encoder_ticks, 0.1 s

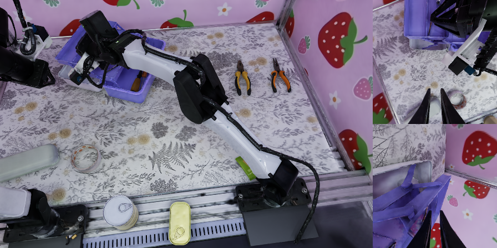R joints 46 153 142 -19 -6 -106, 493 213 142, 54 68 -50, 13 52 85, 15. L joints 0 84 75 -56 9 20, 343 278 192, 39 -16 -91, -37 -93 0, 17. Camera -132 -45 697, 50 -6 -86, -12 -99 0
2566,3789,3661,1833,1976,840,15,2047,3009,2901,1408,2150,2271,17

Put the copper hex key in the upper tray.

2567,3787,3664,1809,1980,834,16,2047,3009,2901,1408,2150,2271,17
